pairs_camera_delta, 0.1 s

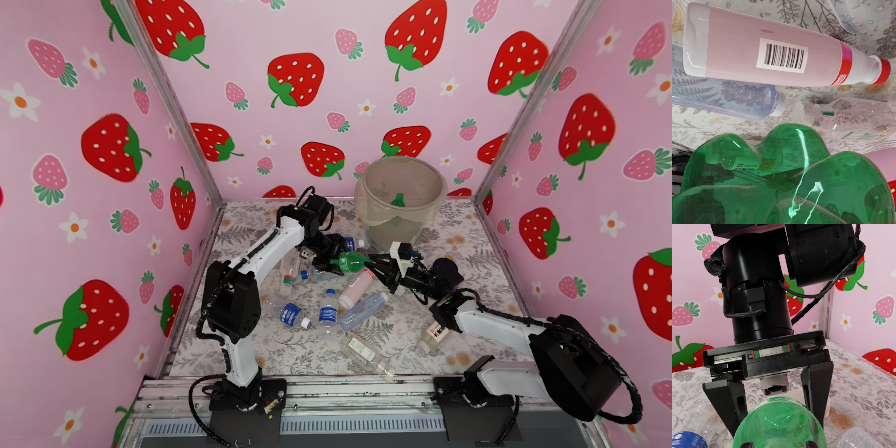R 95 100 734, -90 -36 25, 43 -69 58, 24. L 21 120 814, 59 57 57, 32 -81 49, 57. Camera 883, -1 -64 -77

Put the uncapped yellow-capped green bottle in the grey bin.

R: position x=-1 y=+2 z=+1 rotation rx=-0.2 ry=+0.0 rz=-0.7 grip=-24 | L: grip=-6
